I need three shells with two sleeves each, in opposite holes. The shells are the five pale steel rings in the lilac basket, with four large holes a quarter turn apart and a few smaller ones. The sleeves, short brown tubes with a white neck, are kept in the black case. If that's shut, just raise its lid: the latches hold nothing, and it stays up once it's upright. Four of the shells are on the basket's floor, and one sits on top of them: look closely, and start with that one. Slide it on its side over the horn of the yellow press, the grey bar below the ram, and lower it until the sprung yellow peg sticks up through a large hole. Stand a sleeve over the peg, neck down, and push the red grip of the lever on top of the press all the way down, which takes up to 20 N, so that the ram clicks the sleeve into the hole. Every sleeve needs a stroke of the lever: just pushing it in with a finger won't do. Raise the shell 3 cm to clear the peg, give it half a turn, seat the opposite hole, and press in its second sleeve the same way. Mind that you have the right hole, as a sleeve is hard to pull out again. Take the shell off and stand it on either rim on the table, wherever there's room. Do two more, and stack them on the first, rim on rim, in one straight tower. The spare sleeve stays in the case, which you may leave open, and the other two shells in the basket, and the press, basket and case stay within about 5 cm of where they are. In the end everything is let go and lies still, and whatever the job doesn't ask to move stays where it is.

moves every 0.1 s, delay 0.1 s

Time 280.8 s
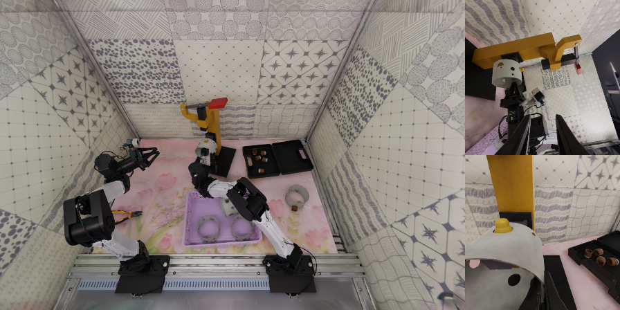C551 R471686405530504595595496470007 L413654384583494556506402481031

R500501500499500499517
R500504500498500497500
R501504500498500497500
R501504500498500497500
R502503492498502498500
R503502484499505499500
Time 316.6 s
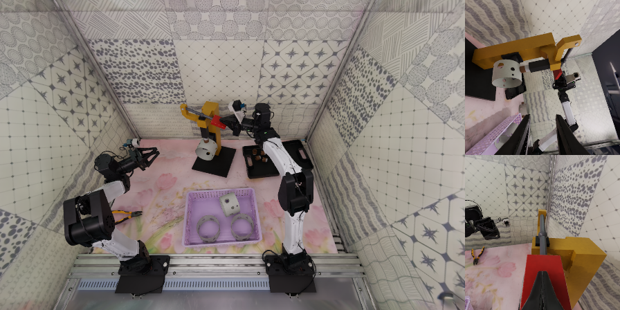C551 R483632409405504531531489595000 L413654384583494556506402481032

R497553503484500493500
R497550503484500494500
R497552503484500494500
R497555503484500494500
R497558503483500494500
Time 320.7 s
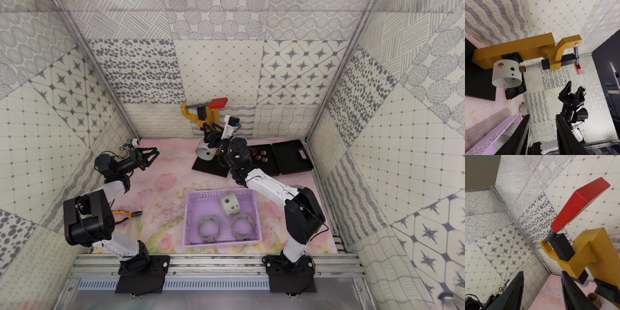C551 R471623391446474580561554559046 L413654384583494556506402481032

R500535509489519526500
R500535507489519525500
R501535506490518525500
R500537505490518525500
R499539505490518525500
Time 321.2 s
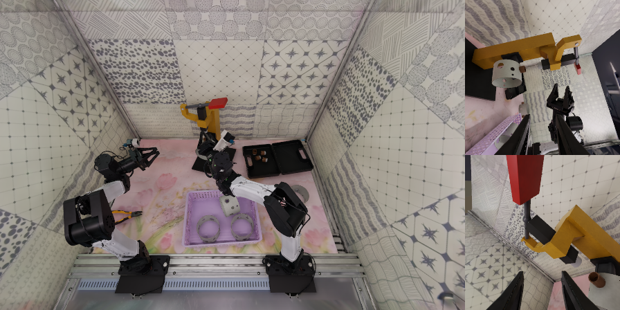C551 R467640393473476593553577535046 L413654384583494556506402481032

R497539505490518525500
R500520504494514520500
R500519503495514520500
R500522503494515520500
R498520503495512517500
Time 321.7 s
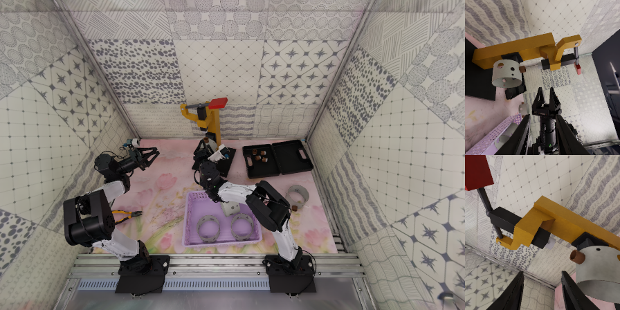C551 R464653394492483598541589519046 L413654384583494556506402481032

R494531502493512516500
R493536502492512516500
R494530503493511513500
R493534502492510511500
R495533501491510509500
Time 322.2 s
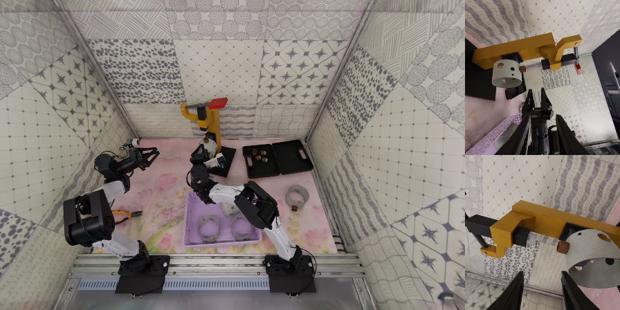C551 R462662394508490599525596508046 L413654384583494556506402481032

R494531502492509509500
R494530501492508507500
R496525500494506504500
R495520503496505503500
R494515506498504503500
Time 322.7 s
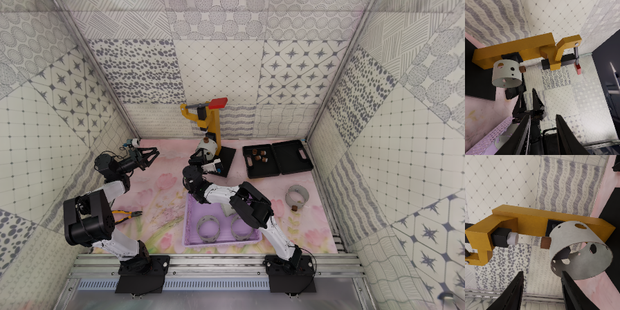C551 R460670395516498599515599499046 L413654384583494556506402481032

R492512508499504503500
R492512508499503502500
R493512508499503502500
R493512508499503502500
R494511507499503502500
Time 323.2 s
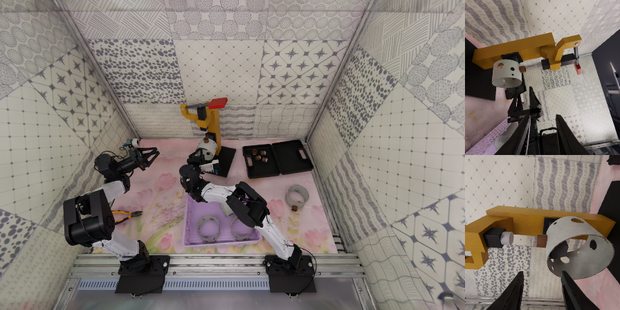C551 R458672397519498598510600500046 L413654384583494556506402481032

R496511506498503500500
R499510504498502499500
R499509503
R500509503
R500509503
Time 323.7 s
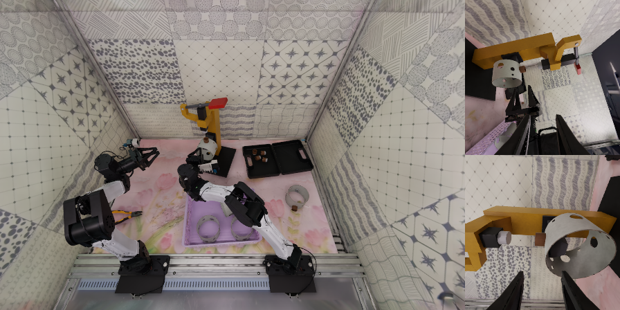C551 R456672398521499598507600500046 L413654384583494556506402481032

R500508502
R500505502
R500502501
hold
hold
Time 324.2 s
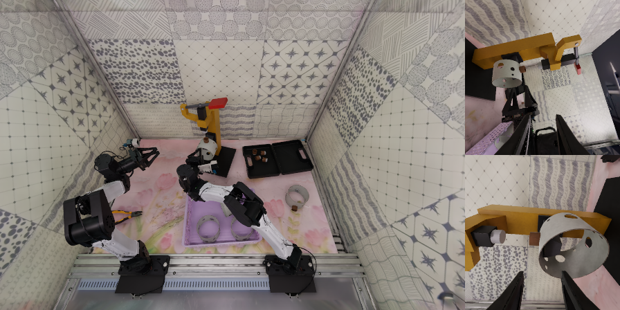C551 R456675398521500598509600498046 L413654384583494556506402481032

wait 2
R501499502
R501499504501501501500
R503498508501502502500
R504498512502502502500
R507499515502503502500
R509499517502503502500
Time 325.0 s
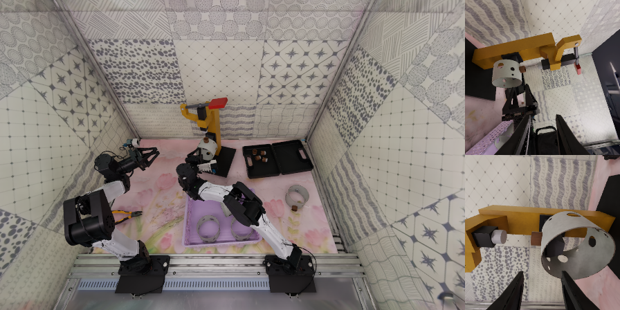C551 R456674400522499597507600499046 L413654384583494556506402481032

R507499513501503502500
R506498511501502502500
R504497509
R504499509501502501500
R505501511501502501500
